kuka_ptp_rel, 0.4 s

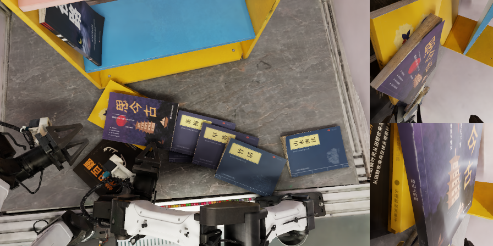R joints 83 136 99 -64 62 17, 196 87 62, 86 -20 -46, 43 -19 88, 51. L joints 30 77 34 -38 68 -25, 251 267 126, 50 -78 -37, 43 -15 89, 66. Camera 142 -7 756, 18 -1 -98, -9 -100 0

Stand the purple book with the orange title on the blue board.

R: PTP_REL {A1 0.01, A2 0.03, A3 -0.16, A4 0.10, A5 0.03, A6 0.05}
R: GRIP(50.9)
L: PTP_REL {A1 0.22, A2 0.00, A3 -0.40, A4 0.75, A5 0.41, A6 -0.67}
L: GRIP(66.3)
